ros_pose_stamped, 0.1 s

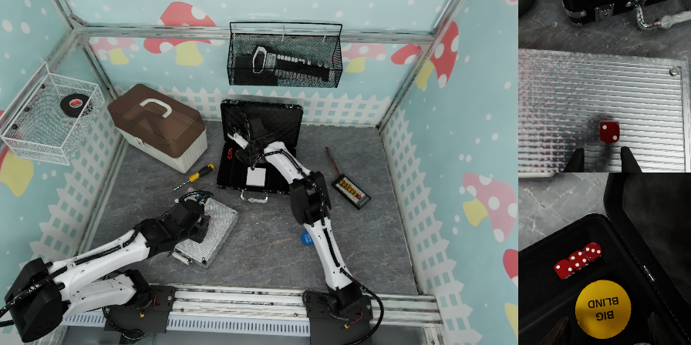R 543 20 53, 42 40 -81, 80 -58 12, 59. L 224 139 88, 53 -23 -82, -38 -93 1, 26. Camera -108 -49 945, 53 1 -85, 4 -100 2
right_pose: {position: {x: 0.5426, y: 0.0204, z: 0.0528}, orientation: {x: -0.840, y: -0.449, z: -0.292, w: 0.084}}
right_gripper: {position: 0.0593}
left_pose: {position: {x: 0.2239, y: 0.1389, z: 0.0881}, orientation: {x: 0.935, y: -0.183, z: 0.296, w: 0.063}}
left_gripper: {position: 0.0258}

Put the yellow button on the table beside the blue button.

right_pose: {position: {x: 0.5446, y: 0.0275, z: 0.0437}, orientation: {x: -0.839, y: -0.450, z: -0.295, w: 0.083}}
right_gripper: {position: 0.0588}
left_pose: {position: {x: 0.2359, y: 0.1303, z: 0.1170}, orientation: {x: 0.920, y: -0.171, z: 0.343, w: 0.087}}
left_gripper: {position: 0.0249}
